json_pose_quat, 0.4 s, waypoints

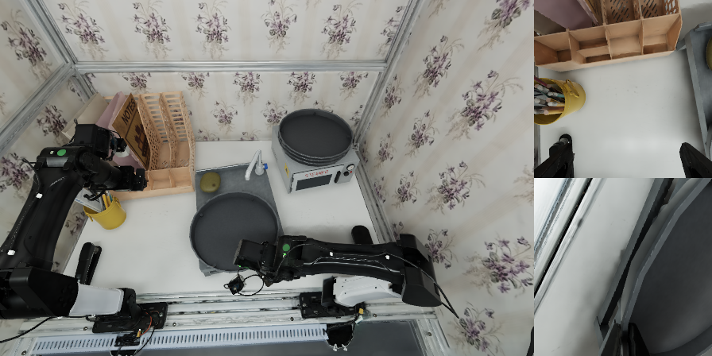R 106 -84 111, 35 21 -91, 77 49 41, 5. L 312 298 253, 43 0 -91, -1 -100 -1, 87. Camera -151 -71 844, 62 -6 -78, -7 -100 2
{"right": {"position": [0.106, -0.084, 0.111], "rotation": [0.108, 0.470, 0.858, 0.180], "gripper": 0.005}, "left": {"position": [0.312, 0.298, 0.253], "rotation": [0.003, -0.976, 0.008, -0.218], "gripper": 0.087}}

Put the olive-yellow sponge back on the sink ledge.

{"right": {"position": [0.106, -0.083, 0.112], "rotation": [0.104, 0.472, 0.857, 0.178], "gripper": 0.000}, "left": {"position": [0.304, 0.299, 0.264], "rotation": [-0.007, -0.973, 0.028, -0.230]}}
